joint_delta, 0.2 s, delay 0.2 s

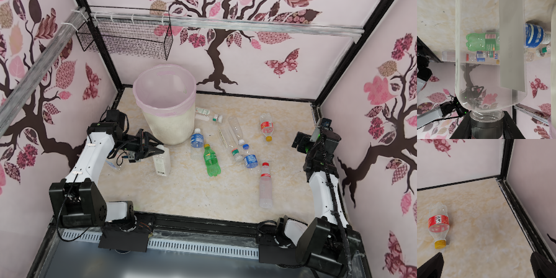R joints -15 64 41 -7 -1 0, 349 -398 208, 84 -22 -49, -25 -97 0, 89. L joints 7 74 58 -65 56 -104, 245 196 210, 21 -81 -55, 96 27 -2, 28. Camera -156 -14 935, 54 3 -84, 9 -100 2

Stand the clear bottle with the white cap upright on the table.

L500488481530558506472
